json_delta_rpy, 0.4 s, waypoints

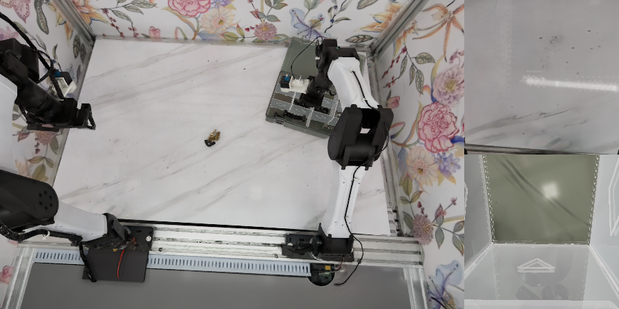R 481 -272 30, 1 13 -99, 96 -29 -3, 16. L 280 403 198, -1 0 -100, 10 -100 0, 95. Camera 30 -35 792, 31 1 -95, 5 -100 0

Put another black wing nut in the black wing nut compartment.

{"right": {"position": {"x": 2.4, "y": 7.1, "z": 13.2}, "rotation": {"roll": 1.1, "pitch": -2.4, "yaw": 0.2}, "grip": 0.00}, "left": {"position": {"x": 0.3, "y": -0.1, "z": -0.2}}}
